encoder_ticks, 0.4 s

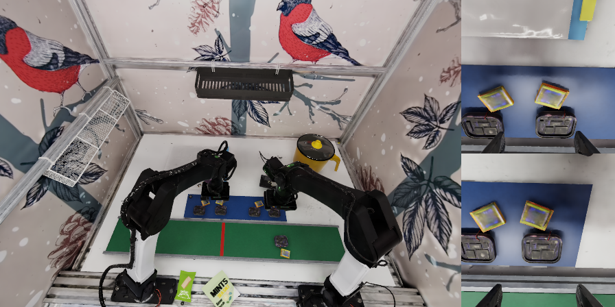R joints 30 102 73 -60 1 28, 282 -148 71, 1 0 -100, 2 -100 0, 64. L joints -33 116 88 -62 1 -35, 315 95 54, -2 0 -100, 3 -100 0, 63. Camera -82 29 809, 66 2 -75, 4 -100 1
2385,3211,2882,1362,2060,2368,64,1673,3369,3052,1338,2062,1650,63

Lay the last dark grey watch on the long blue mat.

2447,3068,2740,1347,2059,2419,64,1770,3394,3127,1295,2058,1763,34
